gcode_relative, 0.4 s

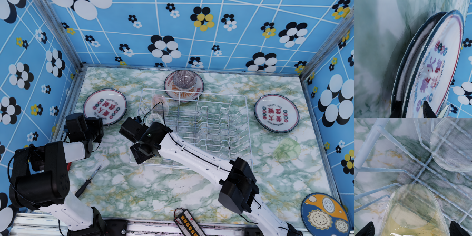R 278 145 99, 23 14 -96, 54 -84 1, 80. L 411 384 36, 77 0 -64, 64 1 77, 23. Camera 10 39 865, 47 1 -88, 5 -100 1

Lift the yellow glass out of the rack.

T1 G91 G1 X0.2 Y-0.2 Z-0.3 A0.0 B0.0 C0.0 S76.6
T2 G91 G1 X0.0 Y0.0 Z0.0 A0.0 B0.0 C0.0 S23.5
